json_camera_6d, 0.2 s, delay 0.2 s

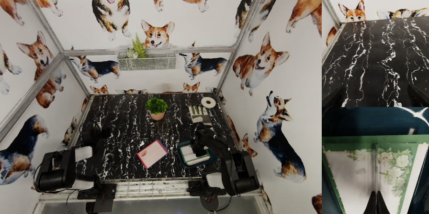R 224 287 865, 4 61 79, 25 76 -60, 2. L -402 137 929, -7 -40 91, 100 1 8, 93. Camera 884, -1 -64 -77
{"right": {"position": [0.224, 0.287, 0.865], "rotation": [0.968, -0.223, 0.118, 0.249, 0.761, -0.599], "gripper": 0.002}, "left": {"position": [-0.402, 0.137, 0.929], "rotation": [0.044, -0.917, -0.395, 0.996, 0.012, 0.083], "gripper": 0.093}}

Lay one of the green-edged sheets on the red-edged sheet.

{"right": {"position": [0.218, 0.253, 0.815], "rotation": [0.970, -0.205, 0.129, 0.240, 0.726, -0.645], "gripper": 0.000}, "left": {"position": [-0.402, 0.137, 0.929], "rotation": [0.044, -0.918, -0.395, 0.997, 0.012, 0.082], "gripper": 0.093}}
